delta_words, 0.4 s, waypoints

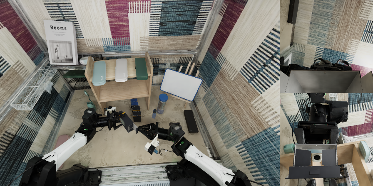R 3 627 264, -98 -3 20, 7 -99 15, 15. L -103 647 334, 98 8 18, 3 -97 23, 61. Camera 900, 0 77 64, 100 0 0

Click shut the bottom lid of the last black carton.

R left 27 down 2 near 11 tipnear 2 ccw 5 tipright 2 close 10 L right 0 close 3
